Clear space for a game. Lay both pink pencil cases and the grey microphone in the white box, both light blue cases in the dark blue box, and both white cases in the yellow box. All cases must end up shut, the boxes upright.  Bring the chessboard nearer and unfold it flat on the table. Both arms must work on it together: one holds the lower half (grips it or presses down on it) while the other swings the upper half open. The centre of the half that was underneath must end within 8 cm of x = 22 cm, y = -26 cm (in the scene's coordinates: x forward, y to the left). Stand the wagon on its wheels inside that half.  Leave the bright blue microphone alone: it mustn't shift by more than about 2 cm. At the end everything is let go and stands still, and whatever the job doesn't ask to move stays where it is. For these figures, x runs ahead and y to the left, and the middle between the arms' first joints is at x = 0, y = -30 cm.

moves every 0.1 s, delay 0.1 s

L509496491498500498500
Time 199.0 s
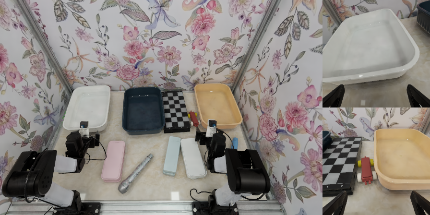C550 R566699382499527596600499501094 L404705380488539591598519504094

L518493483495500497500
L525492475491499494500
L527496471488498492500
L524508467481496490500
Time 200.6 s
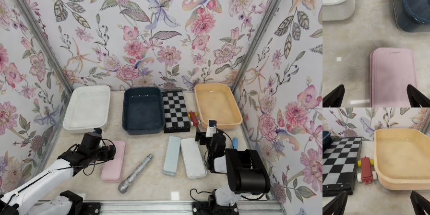C550 R566699382499527596600499501094 L436704349513583555599486498094

L511495488495499496500
L510496490496499496500
L510496491497499496500
L508496493498499497500
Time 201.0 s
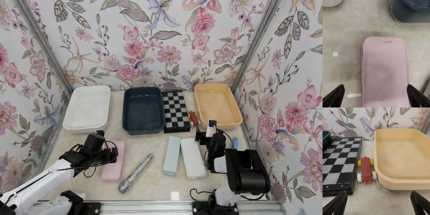C550 R566699382499527596600499501094 L439705346515585551599483498094

L508496493498499497500
L508496493498500498500
L507497493
L505497494498499498500
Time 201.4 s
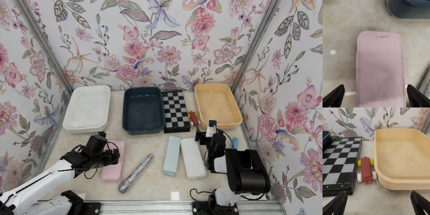C550 R566699382499527596600499501094 L441706344517585549598481498094

L503496497
L501496498
L501496498
L501496499
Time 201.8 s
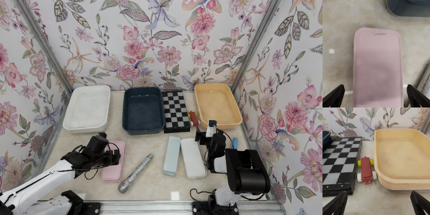C550 R566699382499527596600499501094 L442706343518586548598480499094

L501495499
L501495499
L501495500
L501496501
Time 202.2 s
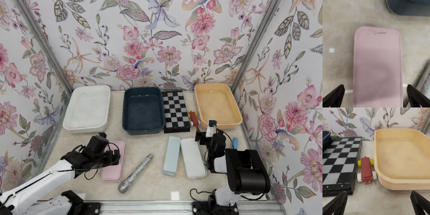C550 R566699382499527596600499501094 L442705343518586548598480499094

hold
hold
hold
hold
